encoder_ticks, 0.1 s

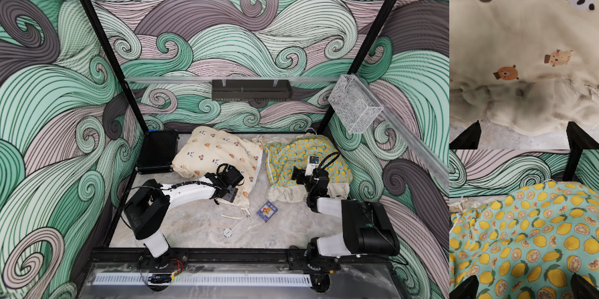R joints -4 82 21 39 5 0, 377 -341 113, 93 -14 -35, -14 -99 2, 93. L joints -51 96 61 -35 -21 -23, 278 62 80, 49 -3 -87, -36 -92 -17, 83. Camera -153 45 866, 66 1 -75, 1 -100 -1
2007,2979,2288,2492,2100,2050,93,1468,3137,2742,1654,1806,1788,83

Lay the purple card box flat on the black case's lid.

2007,2979,2288,2492,2100,2050,93,1433,3192,2815,1582,1830,1773,82
